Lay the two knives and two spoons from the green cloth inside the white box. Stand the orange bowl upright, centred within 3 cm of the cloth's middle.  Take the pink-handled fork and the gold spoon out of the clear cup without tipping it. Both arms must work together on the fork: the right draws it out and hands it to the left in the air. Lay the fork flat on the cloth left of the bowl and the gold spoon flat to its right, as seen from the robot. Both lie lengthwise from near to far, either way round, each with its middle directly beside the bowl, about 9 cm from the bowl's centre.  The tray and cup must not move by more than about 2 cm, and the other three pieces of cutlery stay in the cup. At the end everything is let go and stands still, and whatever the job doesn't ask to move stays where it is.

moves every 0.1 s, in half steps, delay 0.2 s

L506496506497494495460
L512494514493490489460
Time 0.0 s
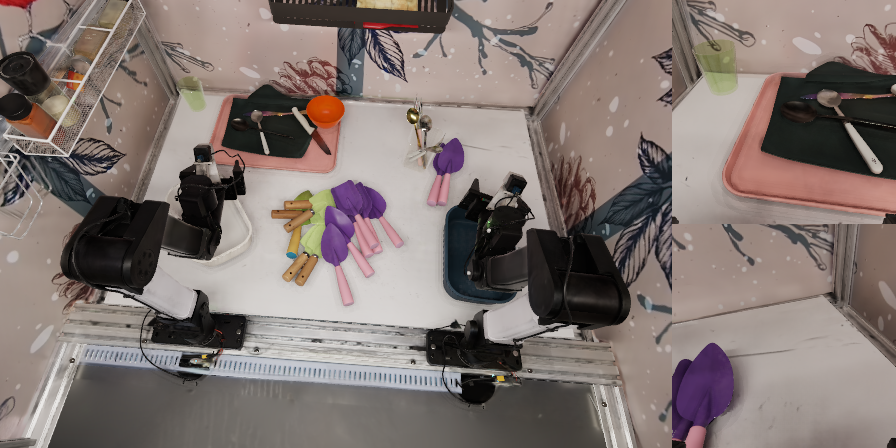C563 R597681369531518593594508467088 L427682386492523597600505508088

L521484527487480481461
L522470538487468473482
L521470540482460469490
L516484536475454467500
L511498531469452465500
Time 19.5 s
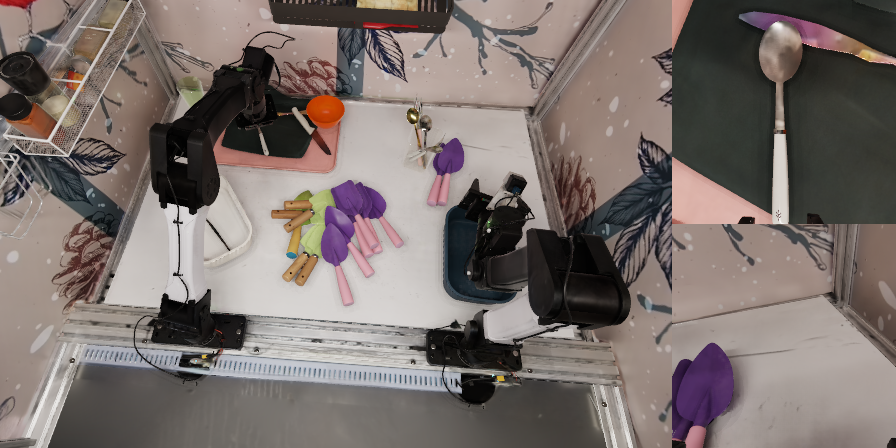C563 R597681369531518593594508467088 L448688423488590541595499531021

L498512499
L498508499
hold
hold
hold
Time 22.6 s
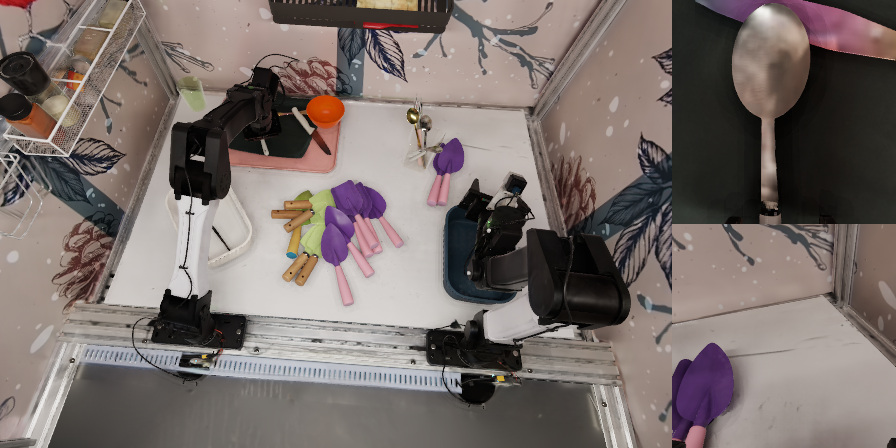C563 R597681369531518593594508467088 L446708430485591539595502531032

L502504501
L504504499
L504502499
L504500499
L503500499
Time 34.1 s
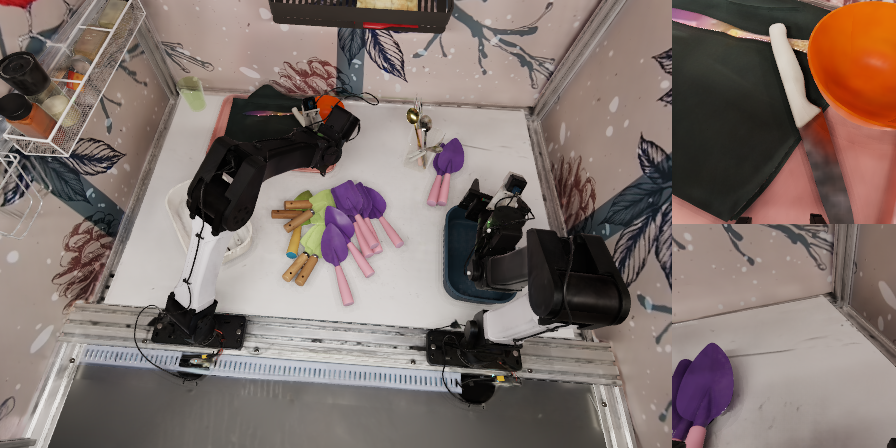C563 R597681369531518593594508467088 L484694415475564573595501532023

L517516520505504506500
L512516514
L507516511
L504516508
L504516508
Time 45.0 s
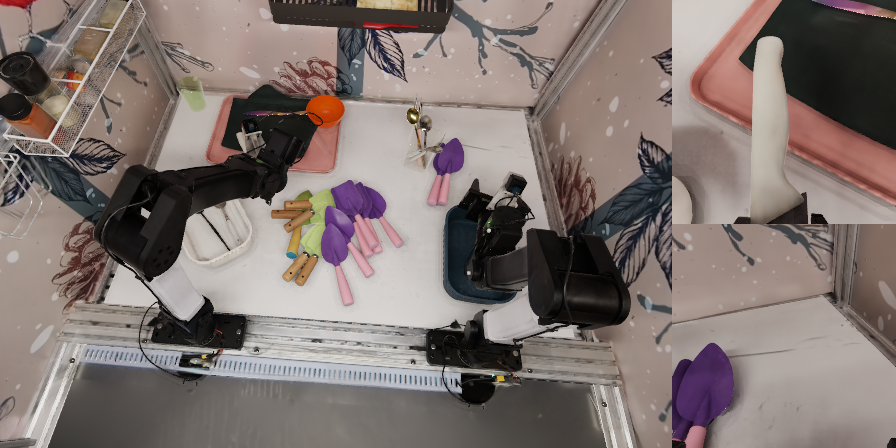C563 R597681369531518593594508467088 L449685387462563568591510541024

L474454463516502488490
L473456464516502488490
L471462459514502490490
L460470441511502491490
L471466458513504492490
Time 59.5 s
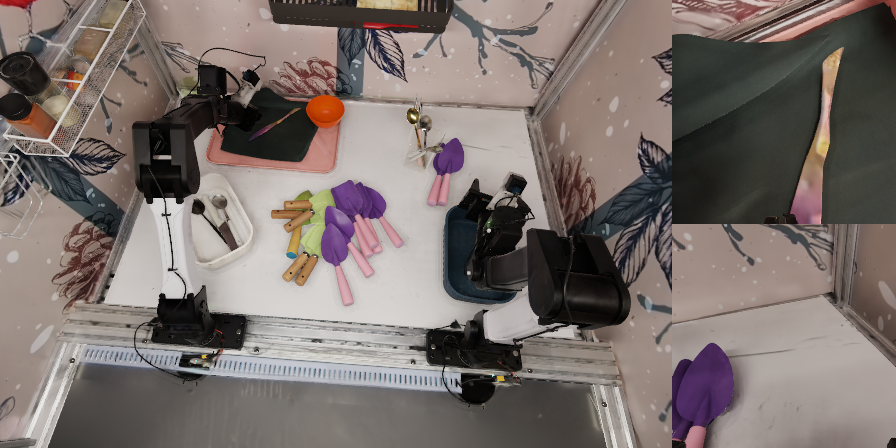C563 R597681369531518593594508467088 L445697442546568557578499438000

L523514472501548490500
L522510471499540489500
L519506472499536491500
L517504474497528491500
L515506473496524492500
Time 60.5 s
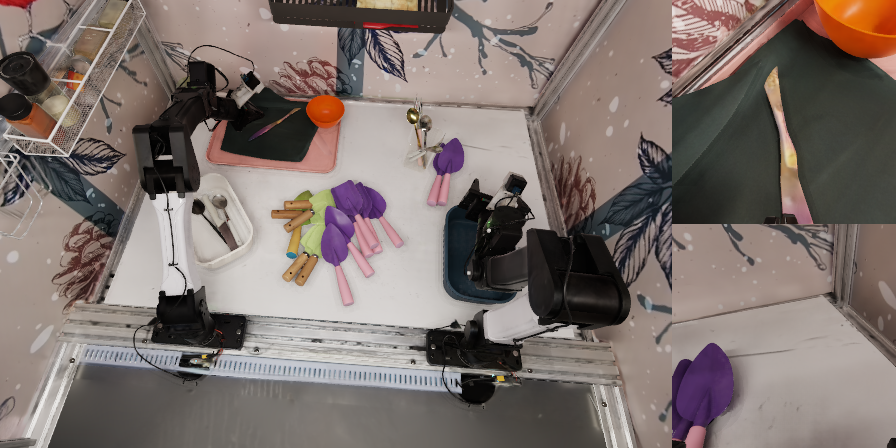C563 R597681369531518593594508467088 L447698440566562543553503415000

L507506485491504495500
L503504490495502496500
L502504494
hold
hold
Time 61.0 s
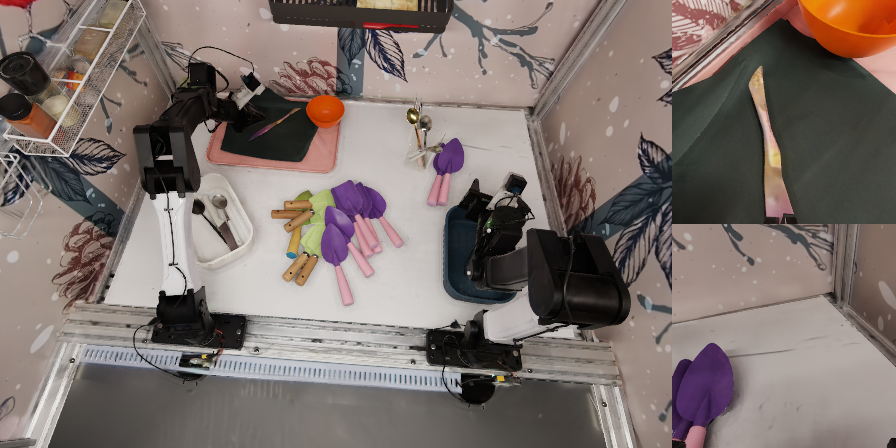C563 R597681369531518593594508467088 L448698438569561540551498414000

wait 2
L513508512497492501532
L528514525497486503532
L547520544496476507521
L556528557495470509500
L548520553497474510500
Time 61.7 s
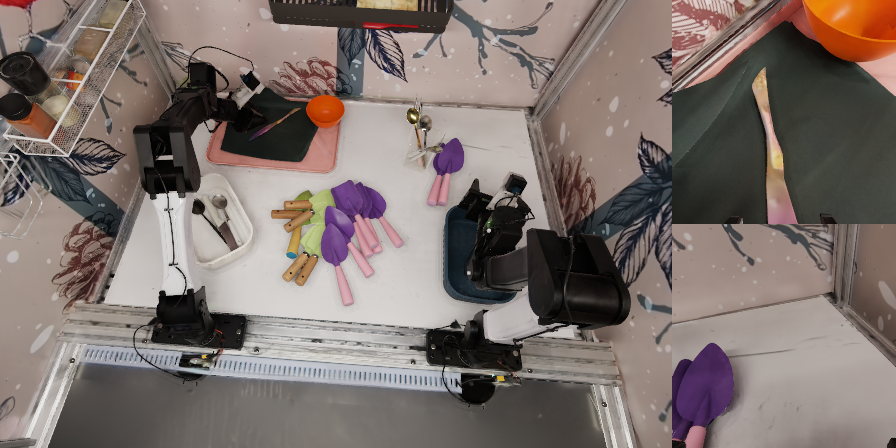C563 R597681369531518593594508467088 L449699440567561541555496416032

L536514553501474509500
L520508550504476508500
L509508551504476508500
L506506542505480506500
L506508533505486506500
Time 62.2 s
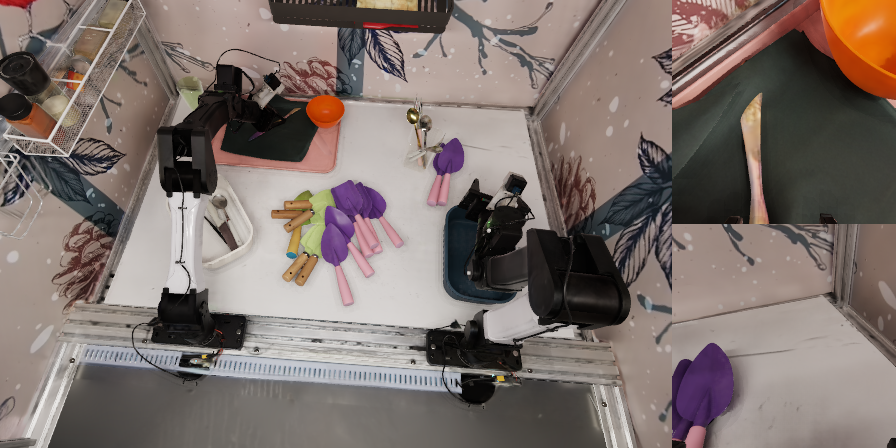C563 R597681369531518593594508467088 L459705446561565545563495422032

L508508528505490506500
L512506529507492504500
L513508525507492504500
L510504522507494504500
L509502524507494504500
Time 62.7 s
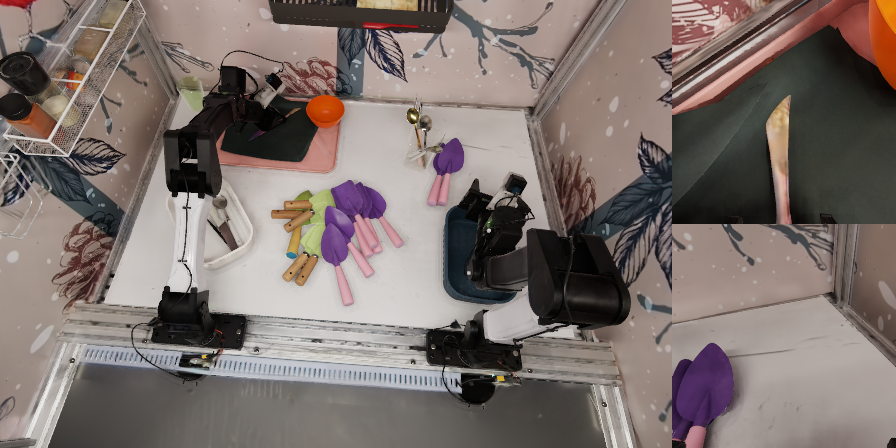C563 R597681369531518593594508467088 L460709448559566547566494425032

L510506522506494506500
L509510519505494506500
L508510515505494506500
L506508514503494505500
L505510512503494505500
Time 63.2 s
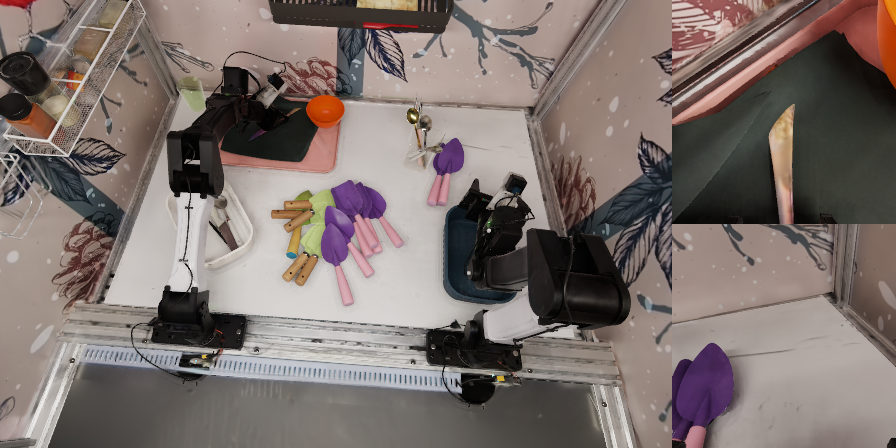C563 R597681369531518593594508467088 L461709450559565548566496425032

L505510512503494505500
L505510510503494505500
L503510509503494505500
L504508508501496504500
L501508504
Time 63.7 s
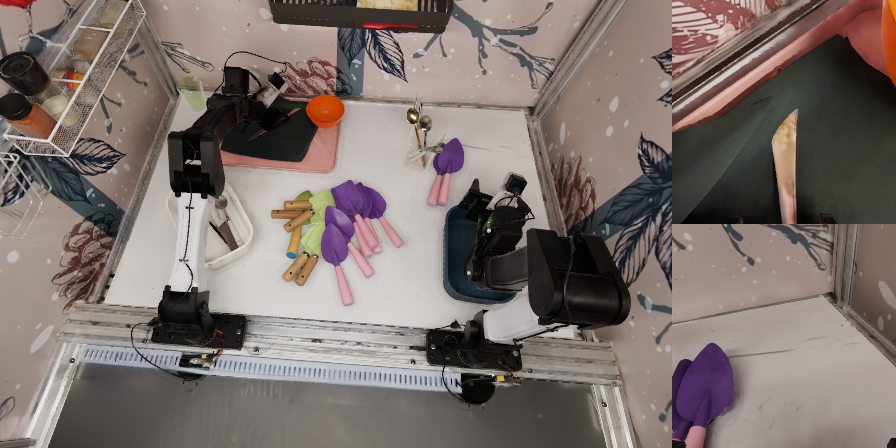C563 R597681369531518593594508467088 L461709451558565550567498426032

L499508502
L496508499
L497508497
L497508497
L497506497
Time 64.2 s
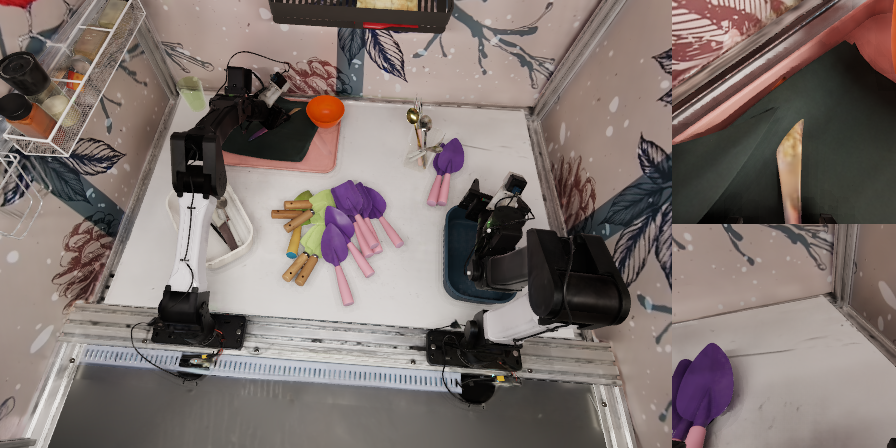C563 R597681369531518593594508467088 L462709452556565551568499426032

L497508495
L497506495
L497508495
L497506495
L499506496
L499506496
L499506496
L499506496
L499506496
L499506496
L499506496
L499506496
L501504496498500499468
L501504496498500499468
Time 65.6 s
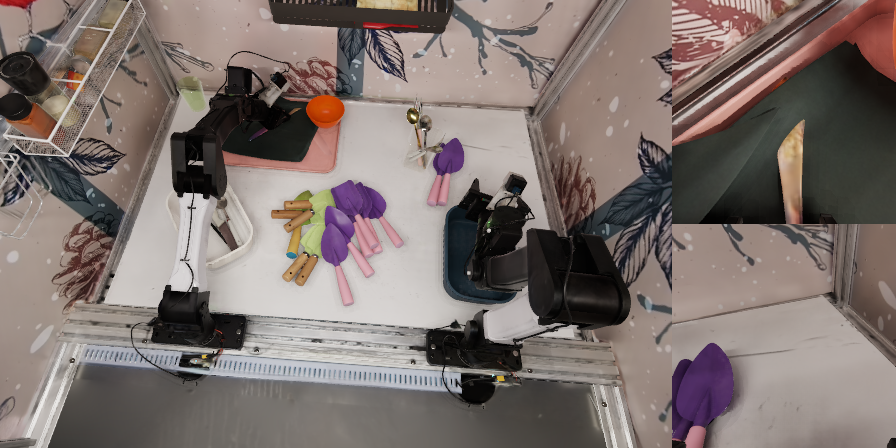C563 R597681369531518593594508467088 L462709452556565551568499426032

L501504496498500499488
L501506496498500499490
L501504496498500499490
L501504496498500499490
L499504496
L499504496
L499504496
L501504496
L501504496
L501504496
L499504496
L499504496
L491486489
L483468480
L473438471
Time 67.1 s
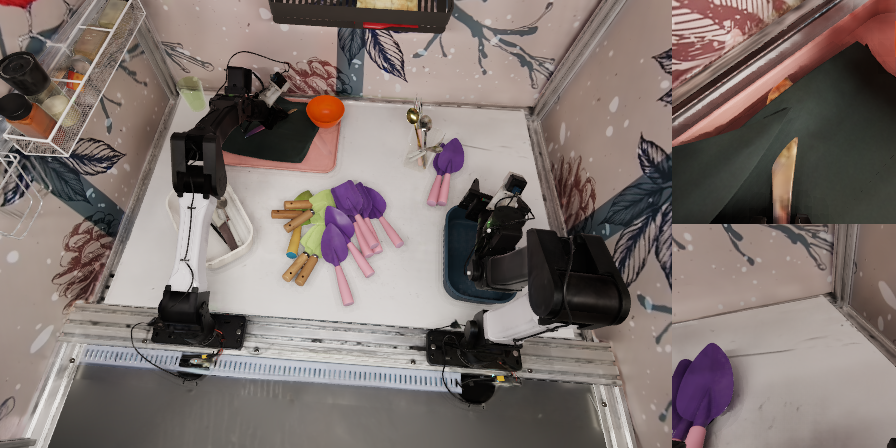C563 R597681369531518593594508467088 L462709452556565552568500426011

L468408467
L456366465
L449328467511500499490
L464332489520500498490
L484344512530504497490
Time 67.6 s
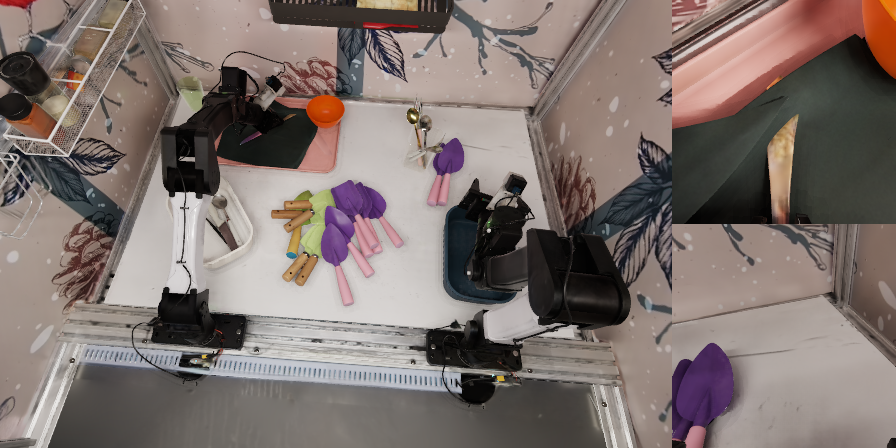C563 R597681369531518593594508467088 L456707442554573542569490429011

L489356503532500497490
L483368480530494499490
L473356464532486499490
L477344501540488498490
L484344539549492497490
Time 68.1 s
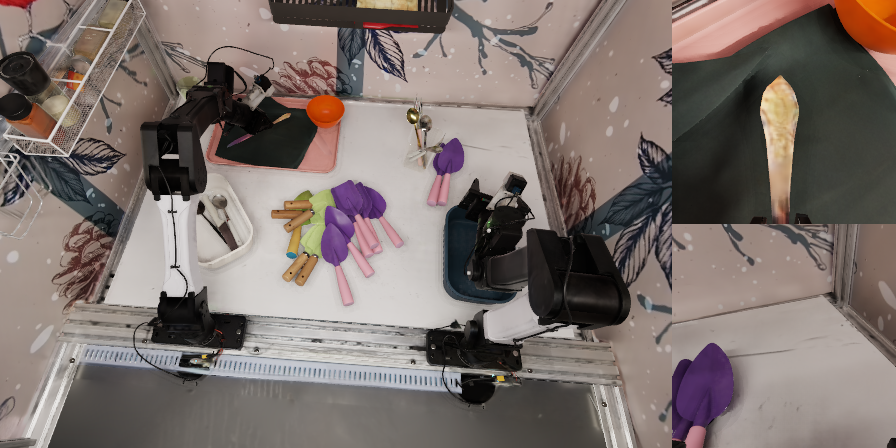C563 R597681369531518593594508467088 L452701430552577538572485432011

L490364558547496496490
L492390546541498496490
L484396510537490497490
L474394483536480499490
L465382466538472499490
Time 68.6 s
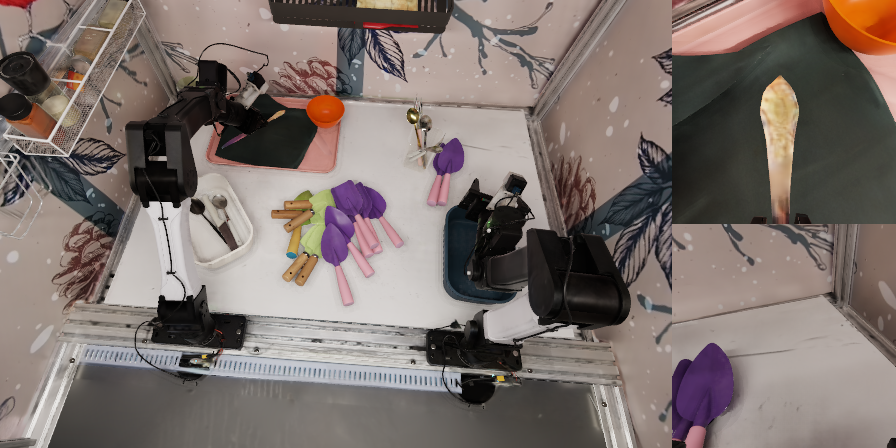C563 R597681369531518593594508467088 L450695428549575544575489435011

L471362499546476500490
L479362535551484499490
L476374530549482498490
L469394499542476500490
L464398468536470499490
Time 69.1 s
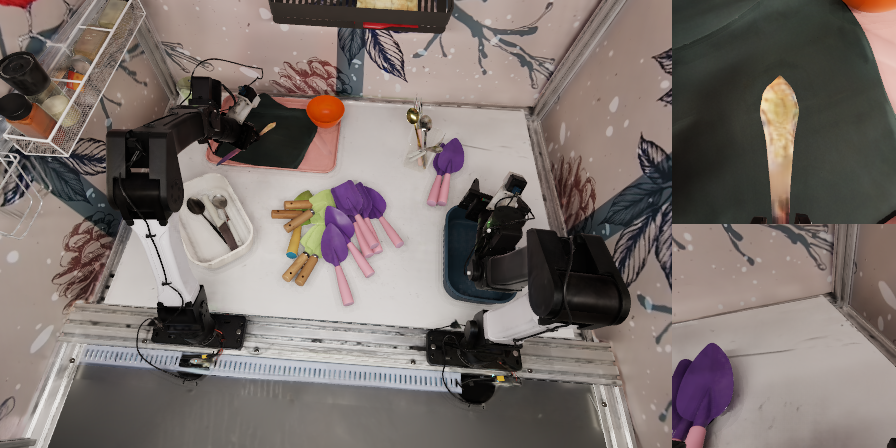C563 R597681369531518593594508467088 L446693417541576550583491445011

L469386492540476500490
L468380503546474500490
L465386498546472502490
L462398474540468500490
L469398492540474500490
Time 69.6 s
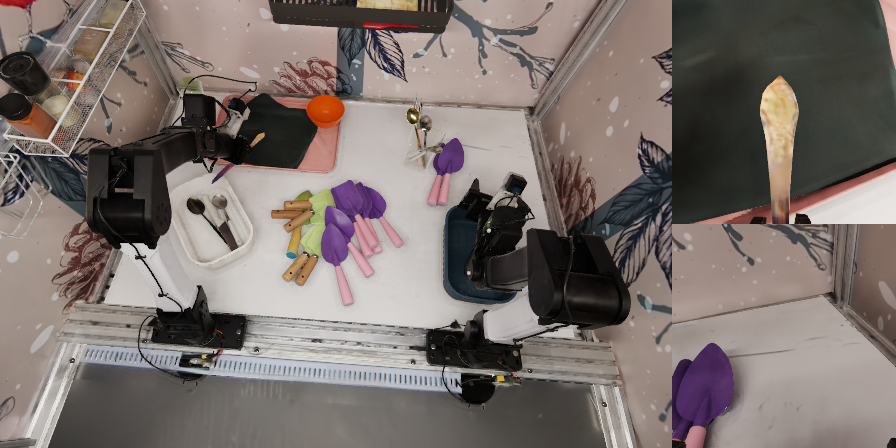C563 R597681369531518593594508467088 L440693402531578555591493459011

L468394496542472500490
L467398492542470500490
L463406472539466502491
L471404491539474502490
L471406493539474502490
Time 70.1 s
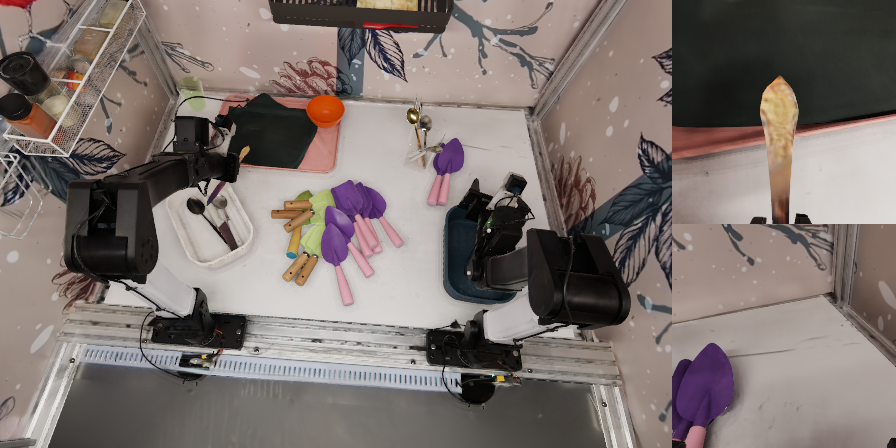C563 R597681369531518593594508467088 L434691387517578559597496477011

L469410486537472501490
L465418464535468501491
L472416481535474501491
L472424481534472500490
L472434475531472501490
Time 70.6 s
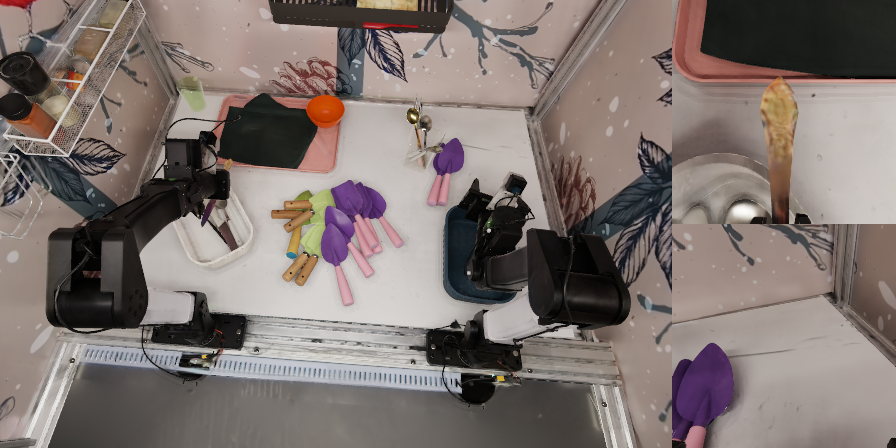C563 R597681369531518593594508467088 L428688375504576564600499494011

L468442454529468501491
L476438478529476501490
L476458488529478501490
L478482491527478500490
L481488494527482500490
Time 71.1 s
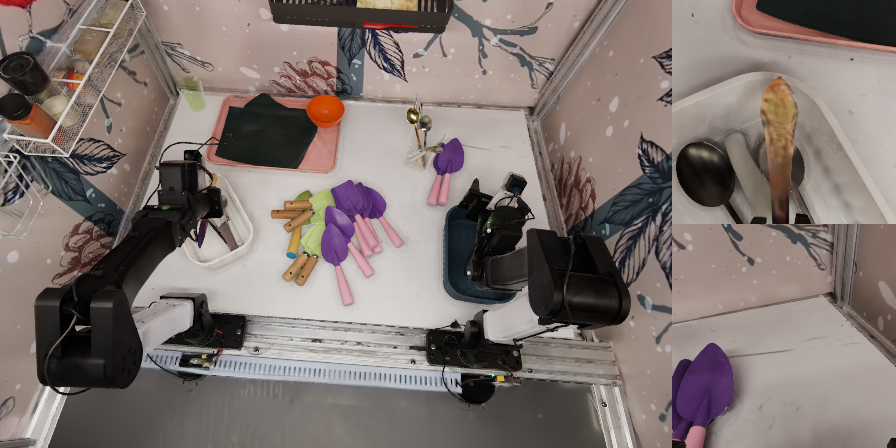C563 R597681369531518593594508467088 L423689364493576565600502509011

L489490515534488500490
L493484544540492500490
L498474554540496500491
L501470559540498500491
L500472554538498499490
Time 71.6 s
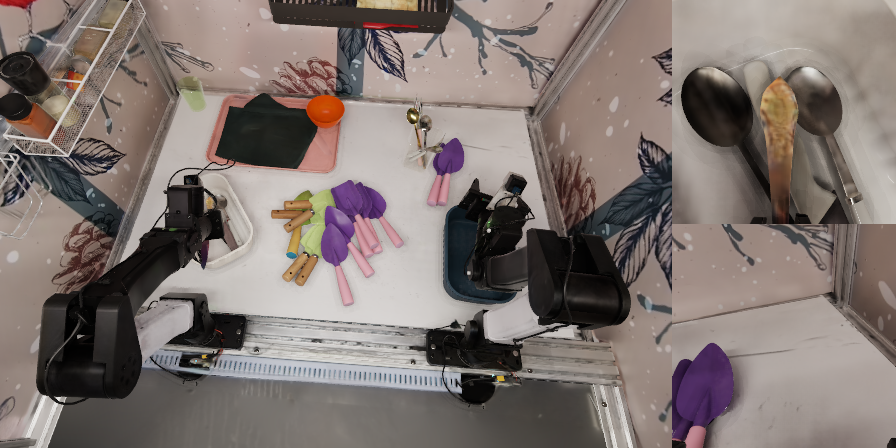C563 R597681369531518593594508467088 L421702356487578561599503517011

L500482546534498500490
L499486535525498500490
L497490522519498500490
L497492518516498501490
L499492516515500500490
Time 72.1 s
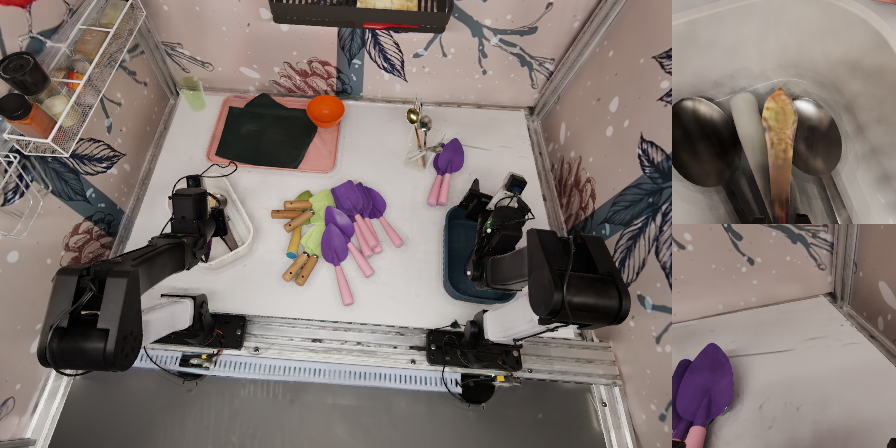C563 R597681369531518593594508467088 L421704361487572568599502517011

L500490515513500500490
L500492513513500500490
L500496508511500499490
L500500508511500499491
L500498506508500500490
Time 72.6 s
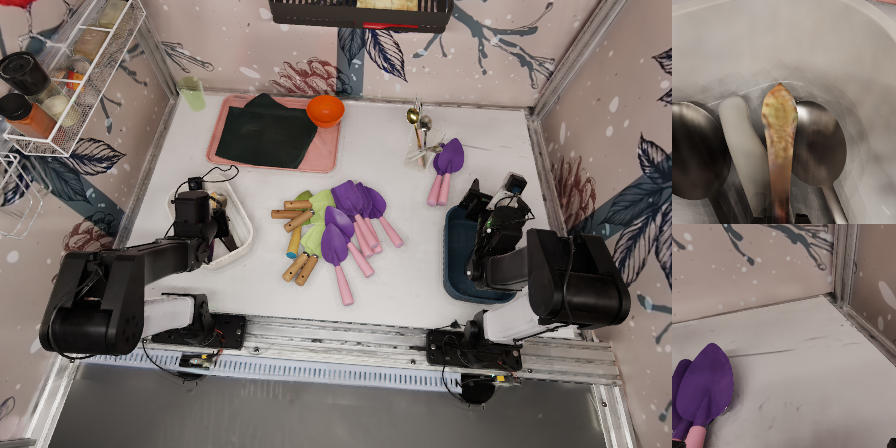C563 R597681369531518593594508467088 L421706362487569571599501517011

L499494504
L499492502
L500492500
L500494500
L500494500
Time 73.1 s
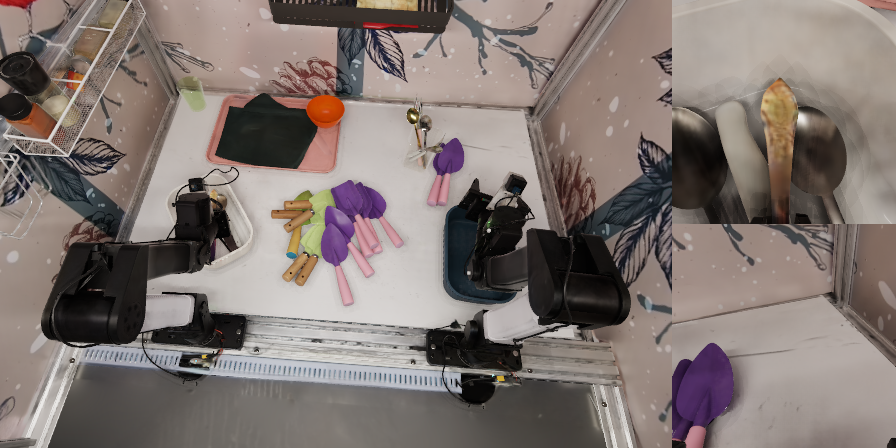C563 R597681369531518593594508467088 L421706363487568572599501517011

L498494499
L500494500
L499494502
L499494504
L499494504
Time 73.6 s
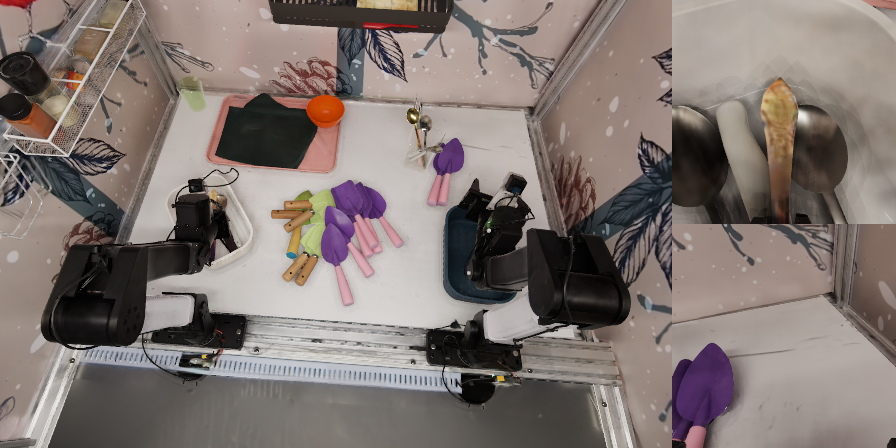C563 R597681369531518593594508467088 L421706362487568573599501517011

L501494504
L501494504
L501494504
L501494504
L501494504
L500494506
L500494506
L500494506
L501494504
L501494504
L500494506
L501494504
L501494504
L501494504
L501494504503500499516
L501494504503500499516
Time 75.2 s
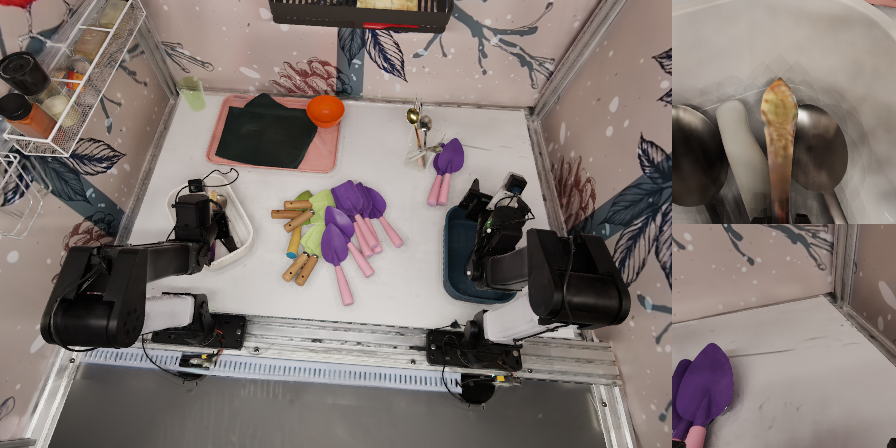C563 R597681369531518593594508467088 L421706362487568572599501517011

L501494504503500499513
L502494507
L502494507
L502494507
L502494507
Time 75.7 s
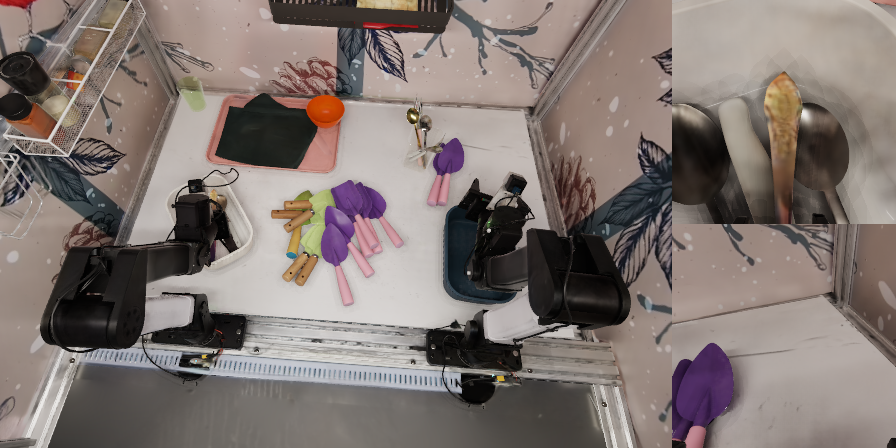C563 R597681369531518593594508467088 L421706362487568572599501517025

L502494507
L502472507
L500450506
L502412507
L503394503
L526410518489500495500
L546436535480502492500
L559484546474502488500
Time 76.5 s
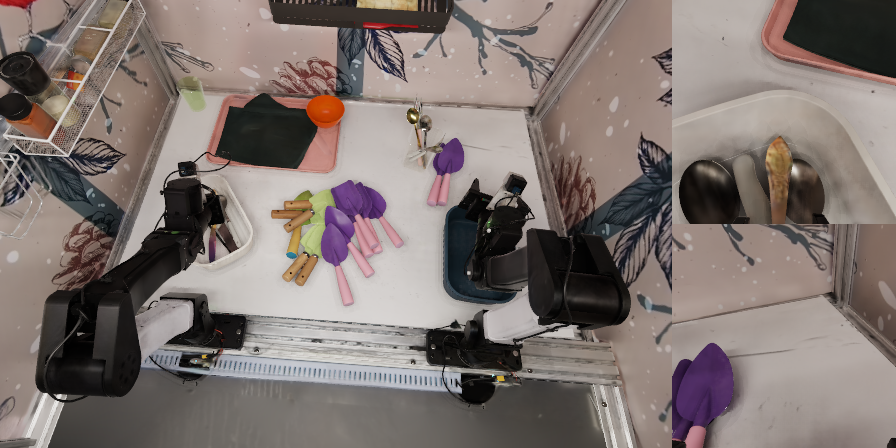C563 R597681369531518593594508467088 L422685367487560579598498518025

L552512548476496488500
L546522548480494490500
L527512534490492493500
L528502544494492492500
L535500551496494492500
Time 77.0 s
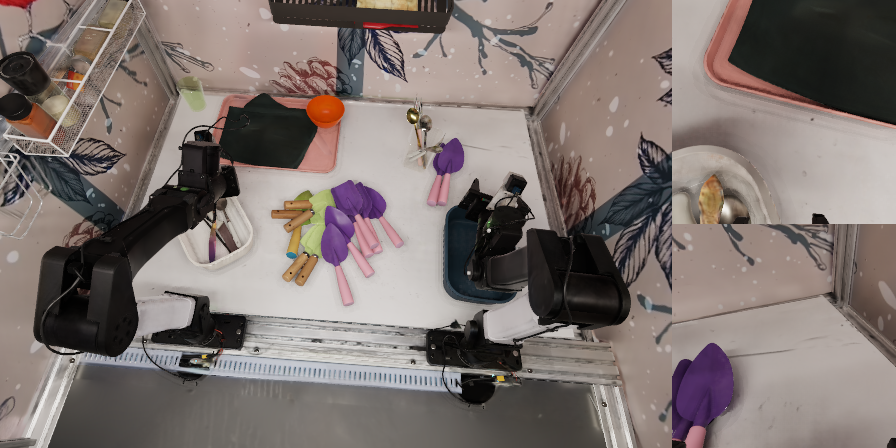C563 R597681369531518593594508467088 L434684379495571570599492514025

L546502567495496490500
L535502549496496492500
L534502546496496492500
L539504550494496492500
L551506566493498489500
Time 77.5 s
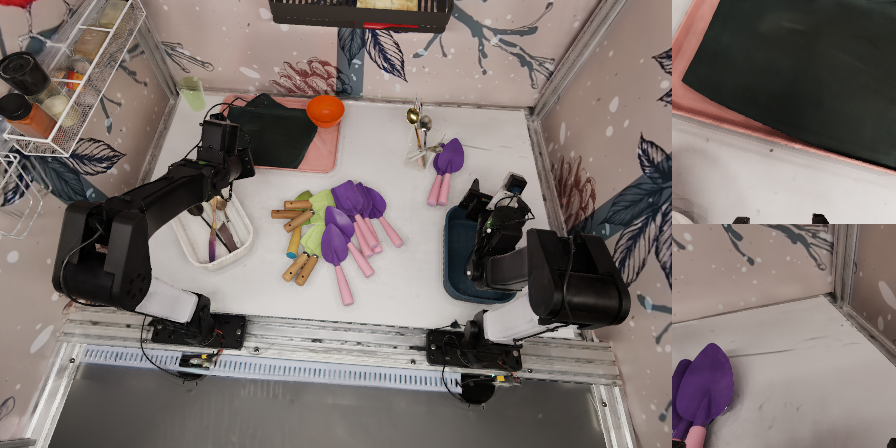C563 R597681369531518593594508467088 L441683389498573568598487516025

L538508547494498492500
L539510544492498491500
L545512545493498489500
L558512562491500489500
L543514543492500491500
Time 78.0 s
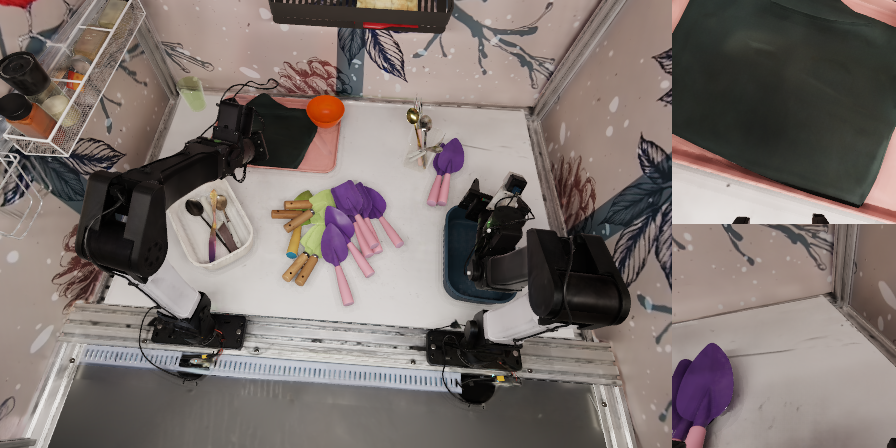C563 R597681369531518593594508467088 L449682401501574567597482518025

L542516540490500491500
L543516543488500490500
L555516559489502488500
L562518563490502486500
L561522559487502488500
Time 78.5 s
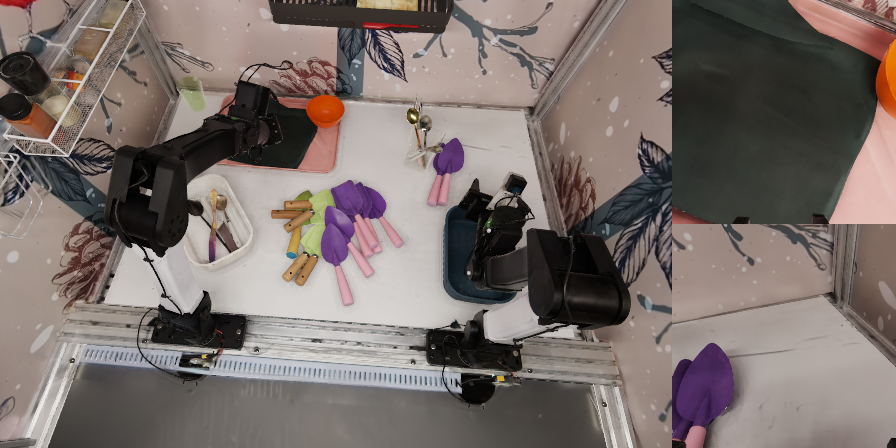C563 R597681369531518593594508467088 L459682414507575566595476518025

L549524545488502490500
L544524539488502492500
L539526531486500491500
L539524531488500492500
L535526523487500494500
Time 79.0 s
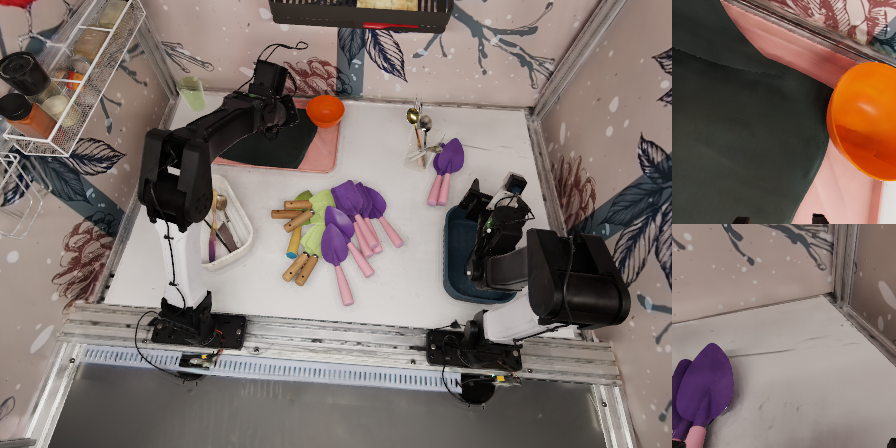C563 R597681369531518593594508467088 L468682426513576564593469518025

L527530515489502496500
L524530512489502496500
L518530508490502499500
L515528505490502499500
L515526505492502500500
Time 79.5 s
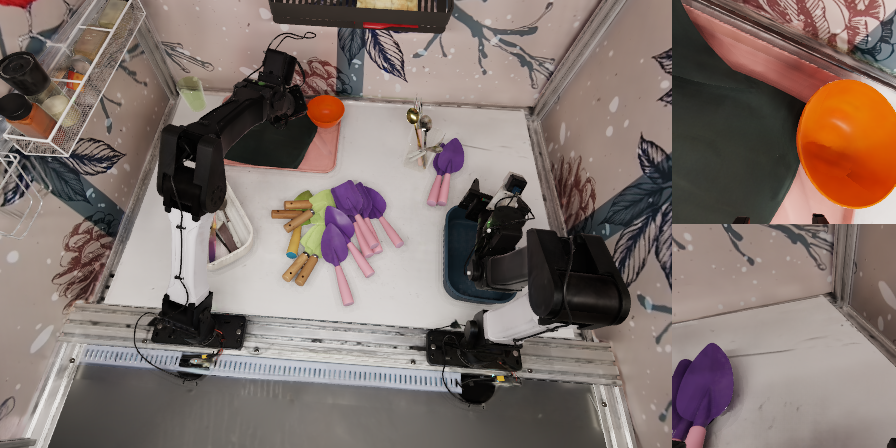C563 R597681369531518593594508467088 L473682431516577562592466519025

L515526505492502500500
L517526507492500500500
L517526507492500498500
L514528502492502500500
L509528499494502500500
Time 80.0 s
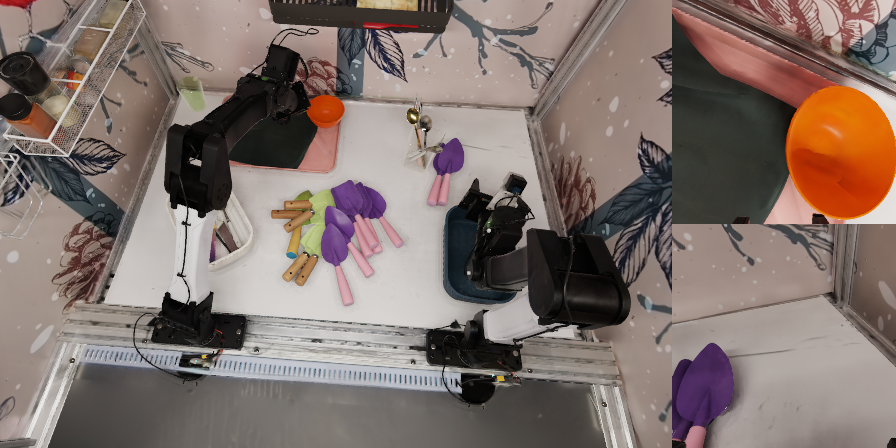C563 R597681369531518593594508467088 L475682434517577561592465519025

L508528496493502502500
L506528495493502502500
L506526495493502502500
L507526498
L507522498
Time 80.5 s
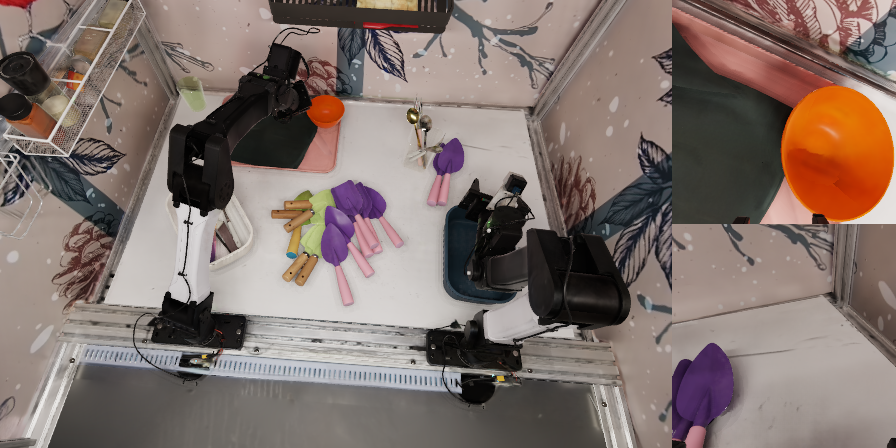C563 R597681369531518593594508467088 L476682434517578560592465520025

L503516497
L501504498
hold
L499496502
hold
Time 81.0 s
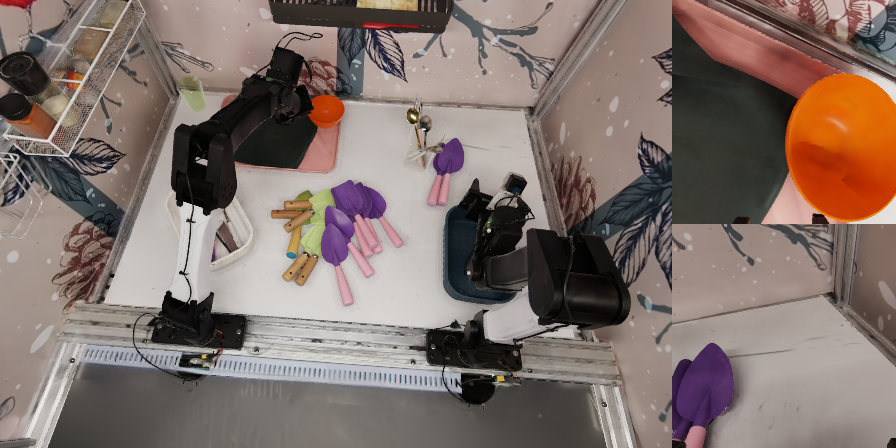C563 R597681369531518593594508467088 L477685433517580558592466520025

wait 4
L484508499499504504523
L468518496496512511523
L447534490493522521512
L425550485489528528500
L429548484488524526500
L428544484487528527500
